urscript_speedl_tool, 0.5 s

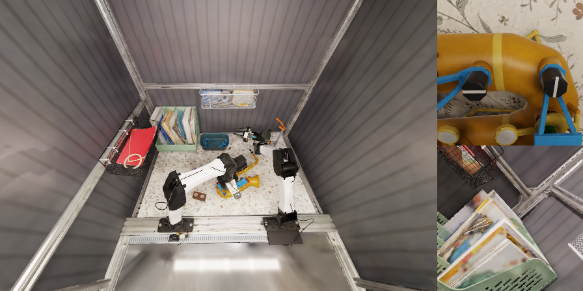R 107 611 616, -97 -20 11, 22 -75 63, 22. L 45 736 307, 4 100 2, -89 4 -45, 0. Camera 897, -1 77 63, 100 1 0

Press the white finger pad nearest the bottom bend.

speedl(in_tool([-0.004, 0.004, -0.007, -0.01, -0.01, 0.00]), a=5) # right
rq_move(193) # right
speedl(in_tool([-0.023, -0.015, 0.018, -0.01, -0.01, -0.05]), a=5) # left
rq_move(255) # left
